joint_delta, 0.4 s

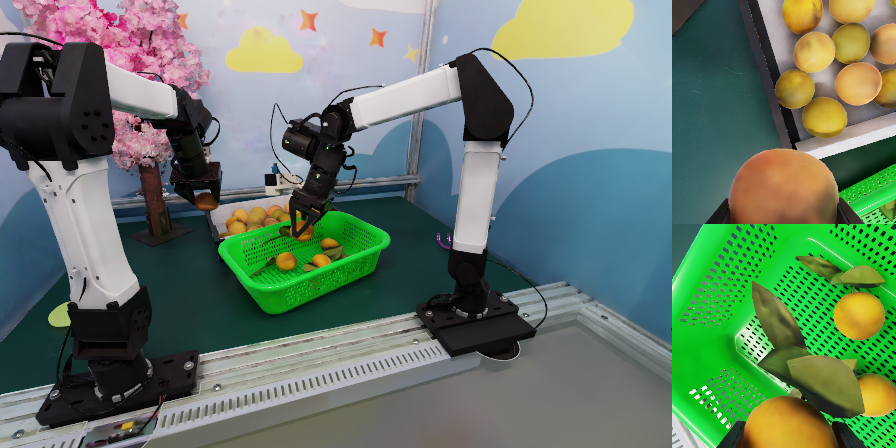R joints 51 92 75 -54 -13 -5, 200 -7 152, 3 38 -92, 84 -52 -19, 45. L joints -17 94 83 -54 -4 -11, 374 201 183, 42 -5 -91, -10 -99 1, 54. Camera -402 90 432, 88 -26 -40, -28 -96 0

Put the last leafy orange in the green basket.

R523552480577509522494 L500500500500500500494
